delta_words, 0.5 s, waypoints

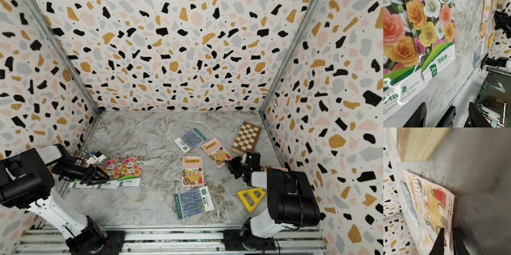R 207 782 402, -41 65 64, 34 76 -55, 11. L -390 721 282, 81 59 -4, 58 -81 -3, 51. Camera 797, 1 77 64, 100 -1 0

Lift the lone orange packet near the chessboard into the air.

R left 1 down 2 away 3 tipaway 1 close 11 L tipaway 0 open 1
